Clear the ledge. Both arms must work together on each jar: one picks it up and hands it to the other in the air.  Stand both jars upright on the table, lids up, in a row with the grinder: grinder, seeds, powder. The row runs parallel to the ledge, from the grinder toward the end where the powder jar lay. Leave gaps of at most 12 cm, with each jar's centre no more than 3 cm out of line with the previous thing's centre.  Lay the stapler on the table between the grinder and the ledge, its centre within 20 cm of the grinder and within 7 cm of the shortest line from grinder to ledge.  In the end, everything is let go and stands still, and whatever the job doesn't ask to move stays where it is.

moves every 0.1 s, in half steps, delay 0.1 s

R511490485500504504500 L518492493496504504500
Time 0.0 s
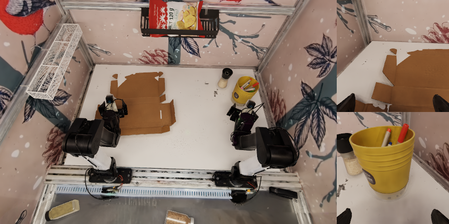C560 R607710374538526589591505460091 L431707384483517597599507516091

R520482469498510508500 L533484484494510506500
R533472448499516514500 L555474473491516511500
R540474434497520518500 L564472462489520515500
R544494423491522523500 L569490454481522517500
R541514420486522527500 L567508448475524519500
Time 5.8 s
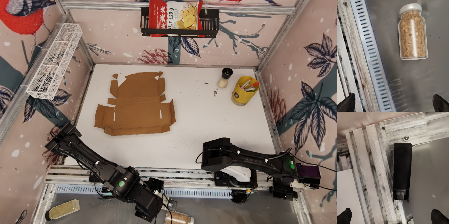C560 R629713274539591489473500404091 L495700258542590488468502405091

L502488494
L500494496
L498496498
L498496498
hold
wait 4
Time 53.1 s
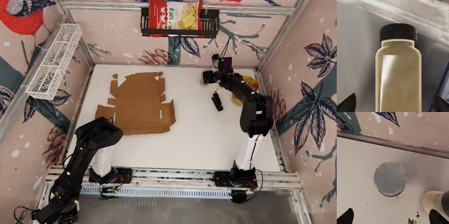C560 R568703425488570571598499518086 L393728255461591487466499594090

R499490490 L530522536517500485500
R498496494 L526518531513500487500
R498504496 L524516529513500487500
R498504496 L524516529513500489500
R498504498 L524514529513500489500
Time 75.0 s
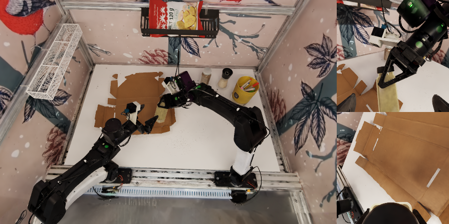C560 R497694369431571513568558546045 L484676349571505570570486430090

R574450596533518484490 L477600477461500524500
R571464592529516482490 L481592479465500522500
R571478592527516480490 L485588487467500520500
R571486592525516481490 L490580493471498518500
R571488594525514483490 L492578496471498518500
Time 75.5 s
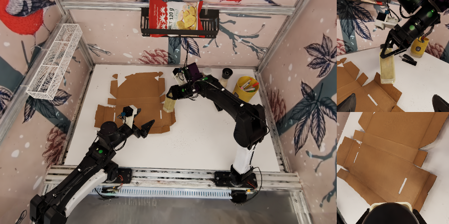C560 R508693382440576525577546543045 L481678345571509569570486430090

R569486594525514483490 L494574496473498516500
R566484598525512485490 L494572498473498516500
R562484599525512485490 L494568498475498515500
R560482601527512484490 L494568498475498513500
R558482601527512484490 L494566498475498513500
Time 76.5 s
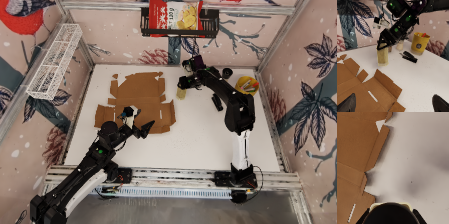C560 R526707411460583539589525538045 L481680345571514569570485431090

R549436625549512487490 L494554496481498511500
R549426629553514487490 L496540496486500509500
R550420631555516487490 L496532496488500507500
R551416629557518487490 L496530496490500505500
R551414629557518487490 L498528496490500505500
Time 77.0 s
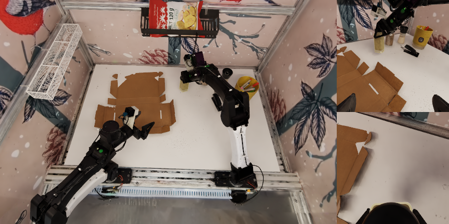C560 R530707427468578554592512537045 L480684345570519569571484432090

R548428609551516489490 L498528496490500505500
R546442596548514491490 L498528496490500505500
R542456572540512494490 L498528496490500505500
R535462558536510496490 L498528496490500505500
R533468548530510496490 L498528496490500505500
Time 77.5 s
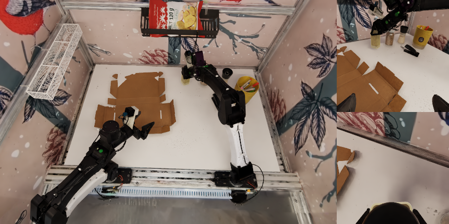C560 R532709437473572564594504535045 L480684345570519569571484432090

R533468544528510498490 L498526496492500504500
R531460544528510498490 L498522498494500504500
R531456544528510498490 L500518498
R532460540526510499490 L500514498
R532470536522510497490 L500514498
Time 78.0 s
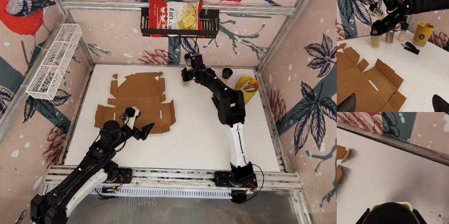C560 R532714437473571565594504535045 L480685345570521568571483432090

R534474532518510495490 L500514498
R536480526514510495490 L500512500
R537486522510510493490 L500512500
R537490520508510494490 L500512498
R539496516506510492490 L500510498
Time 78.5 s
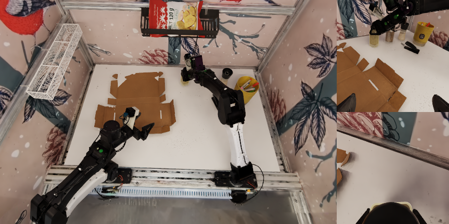C560 R532714439472568567594503535045 L480686345570522568571483432090

R539502514504510492490 L500510498
R539502514504510492490 L500510498
R539504514504510492490 L500510498
R539502514504510492490 L500510498
R539502514504510492490 L500510498
R539502514504510492490 L500510498
R539504514504510492490 L498508500
R539502514504510492490 L498504500
R537502514504508492490
R537502512504508492490
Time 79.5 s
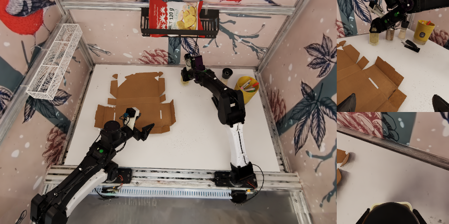C560 R532714439472568568594503535045 L480687345570523568571483432090

R537502514504508492490
R537502512504508492490
R537502512502508492490
R537502512502508492490
R535502512502508494537
R531500510502508494537
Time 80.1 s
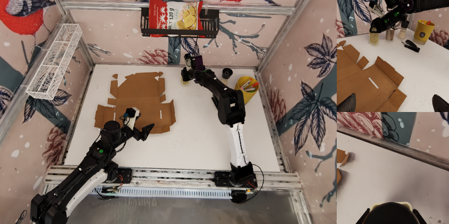C560 R532714439472568568594503535046 L480687345570523568571483432090

R531500510502508494532
R529498510502508494500
R532484498504506496500
R535472486504506496500
R540448472504506496500
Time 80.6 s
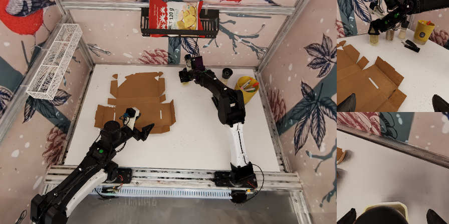C560 R533718438474570566594502535080 L480687345570523568571483432090

R542398472512506497500
R539354480522506501500
R532358496524506501500
R532378496520506501500
R534408492514506499500
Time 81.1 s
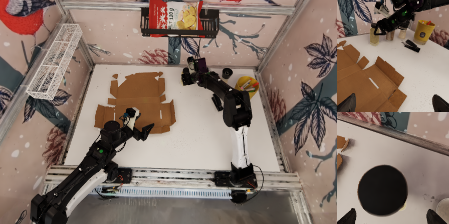C560 R536712430474572565594502534080 L480687345570523568572483432090

R537420482510506497500
R537418482510506497500
R535408484514506497500
R532416494514506497500
R528428500514506497500
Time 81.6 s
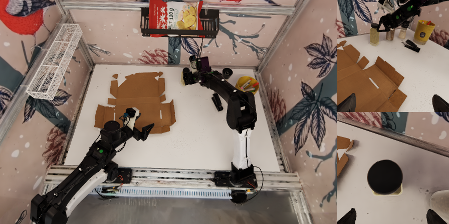C560 R538707426475572565594503534080 L480687345570523568572483432090

R526442505512506497500
R526446505512504497500
R526446505512504497500
R526444507512506497500
R524442507512506497500
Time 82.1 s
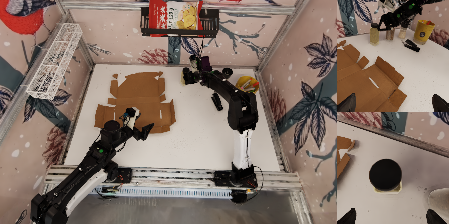C560 R538706425475572565594502534080 L480687345570523568572483432090

R524442507512506497500
R524440507512506497500
R525440509512506499500
R523440509514504499500
R523438509514506499500
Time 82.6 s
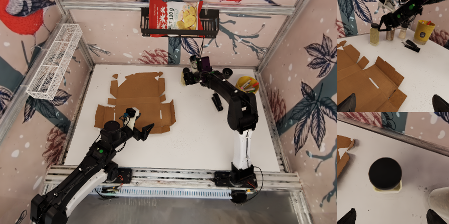C560 R538706425475572565594502534080 L480687345570523568572483432090

R525438511514506499500
R525438511514506499500
R525438509514506499500
R525438509514506499500
R525438511514506499500
R525438509514506499500
R525438509514506499500
R525438511514506499500
R525440511514506499500
R525438509514506499500
R525438511514506499500
R525438511514506499500
R525438511514506499500
R525438509514506499500
R525438509514506499500
R521442509512504499500
R516452507512504497500
R514458507510504497500
R514458507510504497500
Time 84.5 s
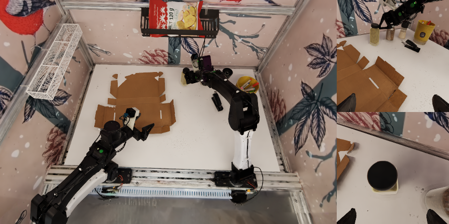C560 R540704426475571566594502533080 L480687345570523568572483432090

R512458505510502497500
R512458505510502499500
R512458505510502499500
R512460505510502499500
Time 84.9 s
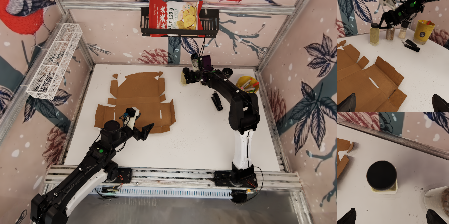C560 R540704426475571566594502533080 L480687345570523568572483432090

done
